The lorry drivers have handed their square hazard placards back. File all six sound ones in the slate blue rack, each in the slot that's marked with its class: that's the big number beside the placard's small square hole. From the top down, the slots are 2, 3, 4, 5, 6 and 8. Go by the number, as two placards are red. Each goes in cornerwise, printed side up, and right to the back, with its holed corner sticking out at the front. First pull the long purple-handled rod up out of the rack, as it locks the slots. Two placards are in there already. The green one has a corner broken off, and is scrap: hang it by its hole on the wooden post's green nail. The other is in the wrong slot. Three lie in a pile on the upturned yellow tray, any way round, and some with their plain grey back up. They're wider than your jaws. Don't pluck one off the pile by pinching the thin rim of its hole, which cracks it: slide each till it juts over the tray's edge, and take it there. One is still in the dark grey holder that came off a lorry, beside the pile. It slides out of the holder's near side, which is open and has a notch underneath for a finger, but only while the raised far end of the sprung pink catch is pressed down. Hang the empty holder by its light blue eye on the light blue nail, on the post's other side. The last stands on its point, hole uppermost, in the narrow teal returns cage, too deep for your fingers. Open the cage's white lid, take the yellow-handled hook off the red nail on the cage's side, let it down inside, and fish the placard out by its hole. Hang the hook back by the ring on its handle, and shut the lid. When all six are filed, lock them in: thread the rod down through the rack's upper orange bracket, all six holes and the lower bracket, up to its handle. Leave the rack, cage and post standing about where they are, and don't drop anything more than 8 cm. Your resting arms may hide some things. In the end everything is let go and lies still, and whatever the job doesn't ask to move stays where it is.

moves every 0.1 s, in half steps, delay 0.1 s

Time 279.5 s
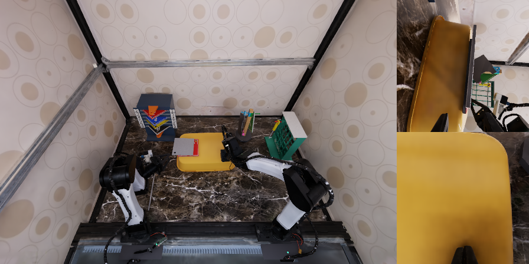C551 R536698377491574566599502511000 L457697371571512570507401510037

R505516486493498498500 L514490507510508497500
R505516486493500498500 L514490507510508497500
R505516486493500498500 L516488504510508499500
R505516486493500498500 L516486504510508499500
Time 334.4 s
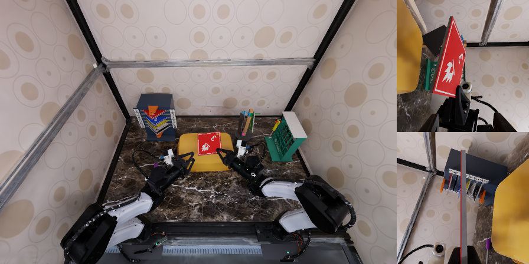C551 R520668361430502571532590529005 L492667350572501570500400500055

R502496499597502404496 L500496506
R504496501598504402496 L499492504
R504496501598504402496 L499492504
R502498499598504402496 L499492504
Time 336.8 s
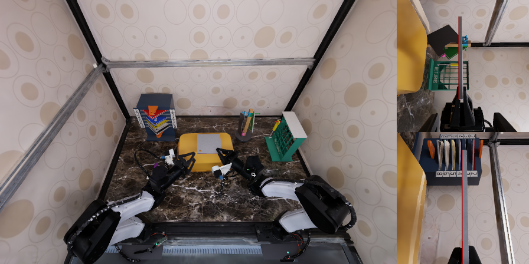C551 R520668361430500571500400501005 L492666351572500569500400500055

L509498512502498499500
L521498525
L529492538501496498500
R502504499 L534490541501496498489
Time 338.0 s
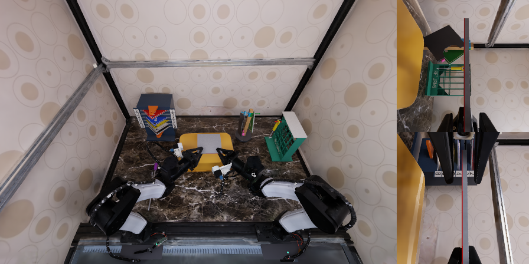C551 R520667361430499571501400500005 L501667361573501569501400500028

L499498504499496498472
L499498502500496500490
hold
hold
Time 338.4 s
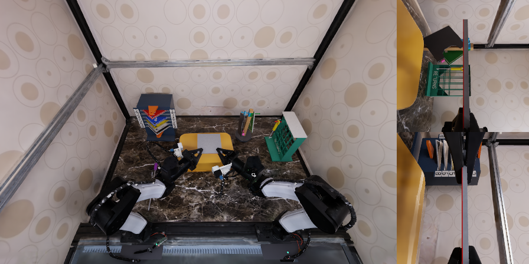C551 R520667361430500571501400500005 L501667361572500569500400500005

hold
hold
hold
hold
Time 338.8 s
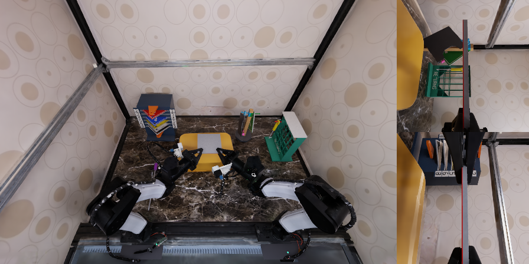C551 R520667361430500571501400500005 L501667361572500570501400500005

hold
R500500500501500498526
R500500500501500498526
R500500500499500498519
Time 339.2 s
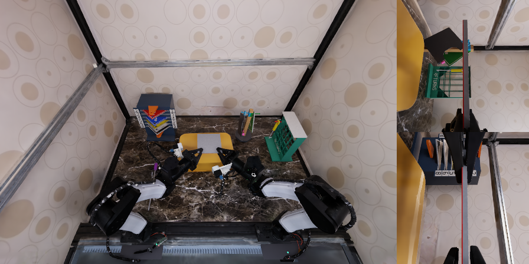C551 R520667361430500572500400500029 L501667361570501571501400501005

L503498497
L503498495
L503498495
R509504487 L503498495
R519506476 L503498497
R540512454494498500500 L501498498
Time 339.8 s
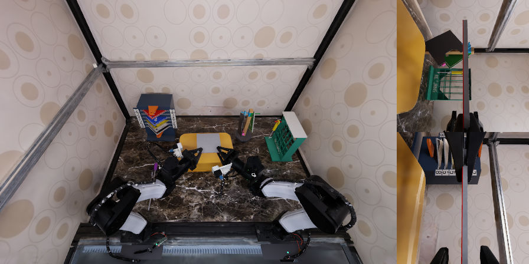C551 R521668360430500572500400500029 L501667362570501571501400501005

R556514440490498501500
R576516445473504509500 L496504501511496518496
R585520453459508517500 L493508504520490536496
R599524474438518533508 L486506508535480561496
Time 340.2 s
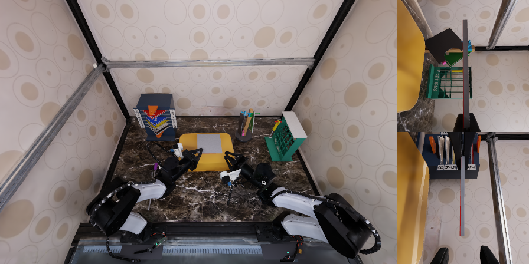C551 R533666352434500575504400504029 L501668361571503571506400498005

R609532488421524544508 L482502509548472578496
R609538496411532556507 L480498509556468589496
R599538499407534564500 L474500513559464596496
R584524498414538572500 L471504514559460598496
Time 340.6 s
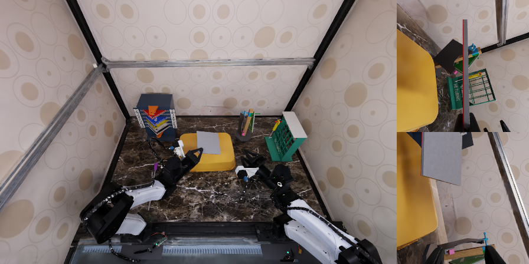C551 R553665352449509586532410529039 L501666361562507578541412475005

R578510498419542575500 L471500514560460600496
R571508496424544580500 L464498514558460601496
R573508495426550582500 L460496515556462601496
R573508495433554582500 L450500513552462602496
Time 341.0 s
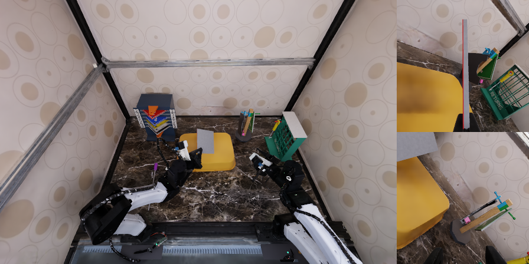C551 R565662353464522591568440542040 L499665361547507588578449463005

R573504495437556583500 L443502513548464603496
R569500496446556578500 L428506511543468607496
R566498499452556575500 L415514508537468610496
R547500498463544557500 L391520504530470614496
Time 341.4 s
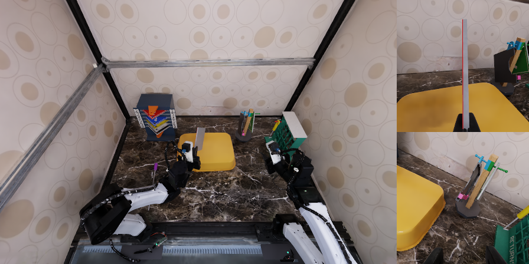C551 R577660353479535591594480529040 L492664362533505594594500467005

R535498499476532542500 L372520507524468614496
R517500495486518524500 L357518509520466615496
R509498496491510515500 L359522506514468616496
R503494497496506509500 L360528504511468619496
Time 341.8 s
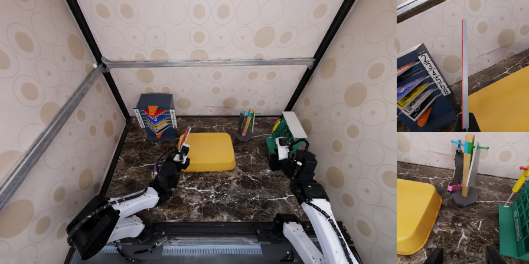C551 R581661353485542590598497518040 L471662364515502599585550486005

R502490499500504506500 L364530503507468620496
R502488499 L372530501503470619496
R500488500 L380526501498472618496
R500490500 L392516498494476609496
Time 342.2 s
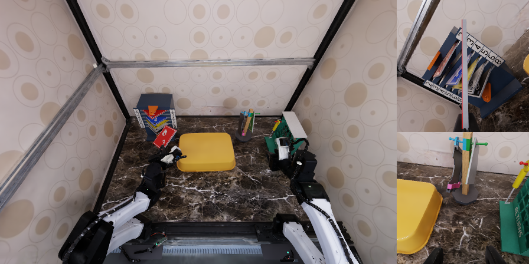C551 R581661353486542590599499516040 L448665366494501600546589501005

R500492500 L404506496492476601496
L433500495491482577496
L455506493491488554496
L478512494492494531496
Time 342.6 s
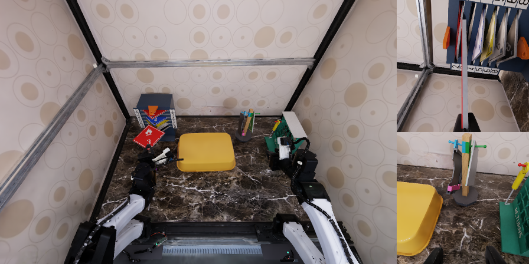C551 R581660353486542590599500516040 L435663366482499598507600503005

L488514495494498518496
L495518495494500510496
L495520495495498505496
L495520495495498503496
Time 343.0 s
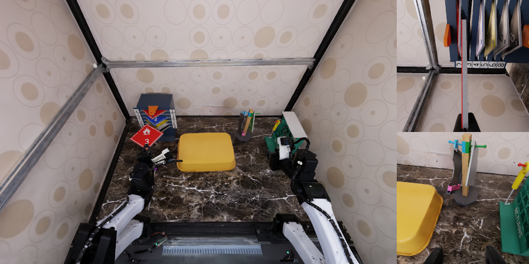C551 R581660353486542590599500516040 L434662366482498598500600502005

L495520495
L495516495
L495510497
L498506499
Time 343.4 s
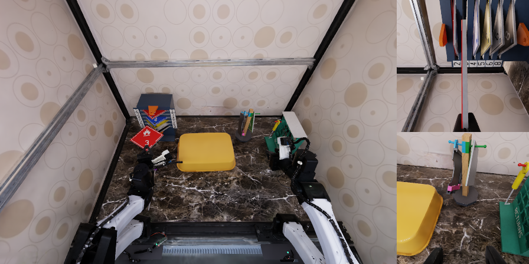C551 R581660353486542590599500516040 L433664365481499598499600500005

hold
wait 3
L498496509502498499496
L497492519504496499496
L497490542504492499496
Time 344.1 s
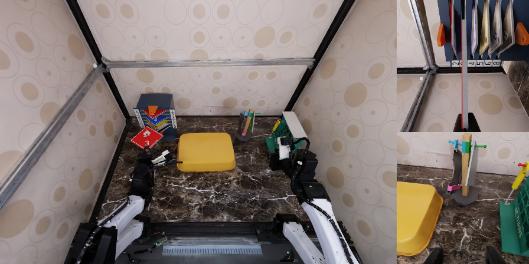C551 R581660353486542590599500516040 L433666366481501598499600499005

L495480561506488498496
L497466575510486497496
L498458579514486496496
L499460573514488496496
